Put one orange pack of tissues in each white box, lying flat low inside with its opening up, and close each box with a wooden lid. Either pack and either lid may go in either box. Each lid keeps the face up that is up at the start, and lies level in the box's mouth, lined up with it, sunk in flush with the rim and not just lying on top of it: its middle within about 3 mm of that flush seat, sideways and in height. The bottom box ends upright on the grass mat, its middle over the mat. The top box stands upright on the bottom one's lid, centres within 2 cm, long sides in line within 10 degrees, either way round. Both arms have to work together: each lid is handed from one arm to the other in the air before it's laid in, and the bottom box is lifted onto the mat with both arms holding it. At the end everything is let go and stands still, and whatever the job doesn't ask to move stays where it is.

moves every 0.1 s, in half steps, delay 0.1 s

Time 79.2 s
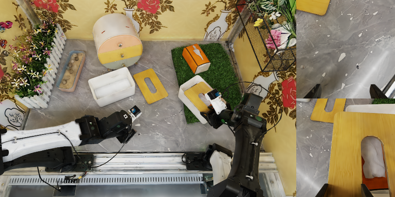C563 R566678328457573554580503560044 L485689311543583537567499425064

R500504529504492495490
R499500525504494495490
R502500523505496495490
R502498523505498495490
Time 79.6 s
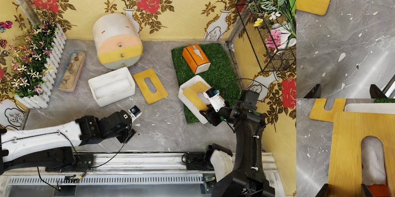C563 R566680331456574551578504562044 L485689311543583537567499425064

R499500525505498497490
R499500518
R499502516
R498504516
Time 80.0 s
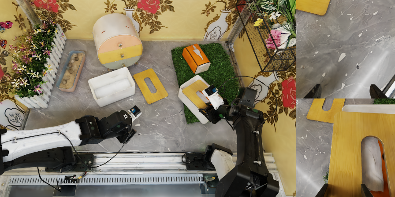C563 R566681334456574551578503563044 L485689311543583537567499425064

R496508513
R497508510
R500504508
R498502506
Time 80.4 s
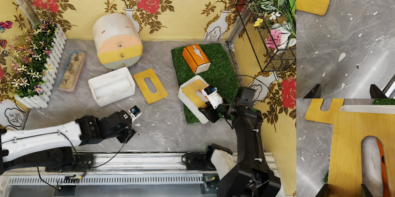C563 R566682335457574551578503563044 L485689311543583537567499425064

R499500504
hold
hold
hold
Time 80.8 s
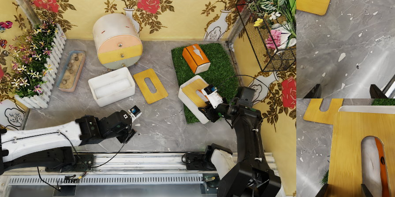C563 R566682336457574551578502563044 L485689311543583537567499425064

R497498503
R496498505
R497498510502500499490
R499496512
R498494516
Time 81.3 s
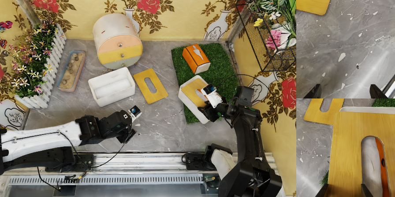C563 R565682336457574551578502563044 L485689311543583537567499425064

R497496518
R498496520
R498492522
R501492517
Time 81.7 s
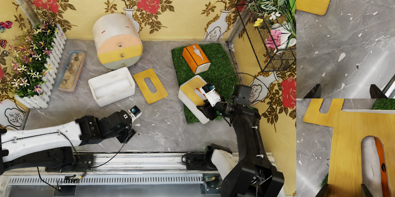C563 R564683338456574551577502563044 L485689311543583537566499425064

R503492511
R504490507
R504490507
R504490507
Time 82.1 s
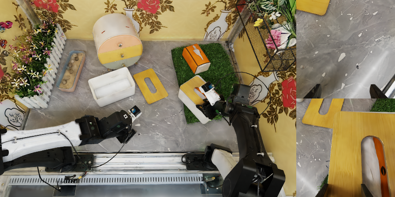C563 R564683339456574551577502563044 L485689311543583537566499425064

R504490507
R504490507
R503492505
R501494502
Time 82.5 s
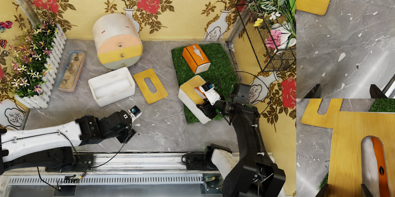C563 R564682340457574552578501563044 L485689311543583537566499425064

R501494502
R501494502
R501496502
hold
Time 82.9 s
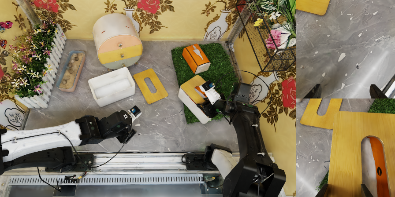C563 R565682340458574552578500563044 L485689311543583537566499425064

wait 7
R498498493
R499496487
R500492477
R501490467498498501490
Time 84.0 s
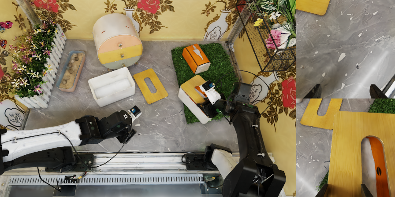C563 R565681340458574553578500563044 L485689311543583537566499425064

R499494473
R498498470
R498500472
R498498472
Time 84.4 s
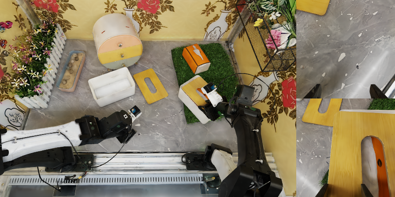C563 R566680336459575552579500562044 L485689311543583537566499425064

R492502483
R489506495499496504490
R490510499
R491512504
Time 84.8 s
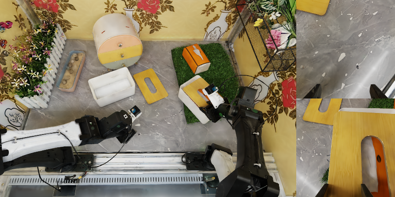C563 R567680335459574553579499562044 L485689311543583537566499425064

R490512507
R490512505
R493510502
R494510498
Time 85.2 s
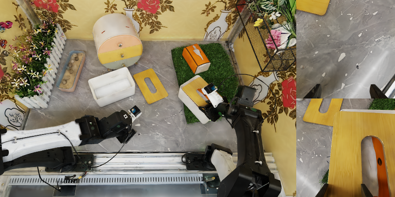C563 R566680336458574553578500562044 L485689311543583537566499425064

R495510496
R495510496
R495510496
R495508496
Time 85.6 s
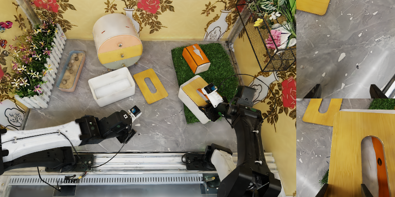C563 R566681336458574553578500562044 L485689311543583537566499425064

R496504499
hold
hold
hold
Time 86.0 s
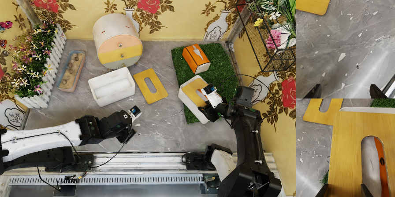C563 R566681336458574552578501562044 L485689311543583537566499425064

R499500504
R498502508501498498490
R496502513
R496500515
R499500518
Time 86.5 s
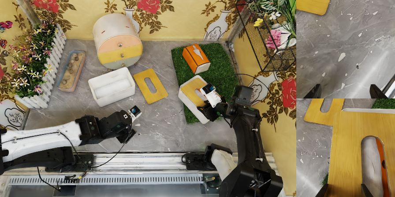C563 R564682337457574551577502563044 L485689311543583537566499425064

R501498519
R503498518
R506496516503504497490
R509496513504506495490
